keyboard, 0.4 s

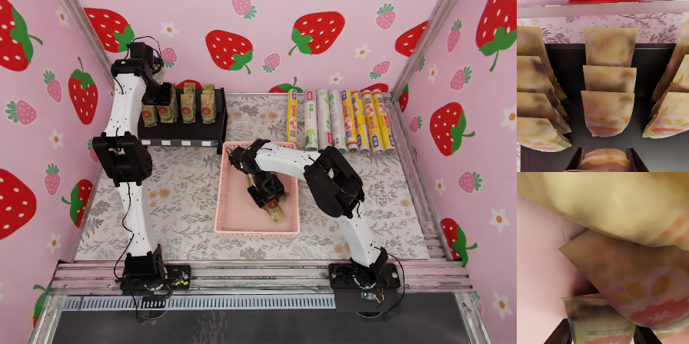R 31 868 399, 18 97 -13, 87 -10 49, 48. L -336 711 714, -1 90 44, 100 3 -4, 32. Camera 889, -1 86 51, 100 1 0

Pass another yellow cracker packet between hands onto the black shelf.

R> d1 f5 s1 x6 L> f6 s1 x2
